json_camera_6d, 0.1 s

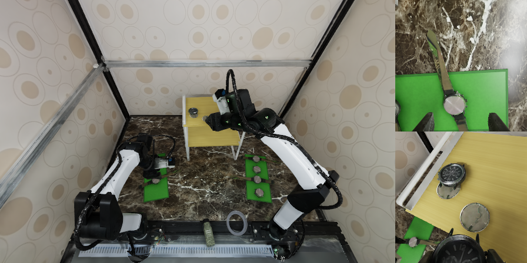R 62 -50 681, -52 -8 85, 84 -25 48, 47. L -187 201 794, 29 56 78, 11 79 -61, 50. Camera 876, 1 -64 -77
{"right": {"position": [0.062, -0.050, 0.681], "rotation": [-0.170, -0.965, -0.199, 0.839, -0.247, 0.485], "gripper": 0.047}, "left": {"position": [-0.187, 0.201, 0.794], "rotation": [0.950, -0.262, -0.168, 0.110, 0.788, -0.606], "gripper": 0.050}}

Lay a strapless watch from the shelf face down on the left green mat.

{"right": {"position": [0.046, -0.048, 0.663], "rotation": [-0.016, -0.979, -0.203, 0.781, -0.139, 0.608], "gripper": 0.041}, "left": {"position": [-0.161, 0.182, 0.769], "rotation": [0.875, -0.387, -0.289, 0.152, 0.788, -0.596], "gripper": 0.055}}
